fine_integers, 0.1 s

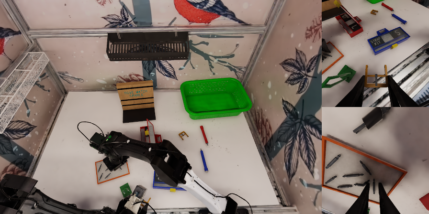R 233 149 18, 5 9 -99, 65 -76 -4, 16. L 54 25 82, 63 -40 -67, -53 -85 0, 46. Camera -116 -58 876, 63 0 -77, -2 -100 -1
23299,14865,1816,-28782,-10703,-1138,1636,5400,2478,8244,25751,-7437,11514,4561

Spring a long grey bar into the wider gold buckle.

23282,15007,3609,-28512,-10632,-1566,0,5409,2478,8253,25740,-7417,11521,0
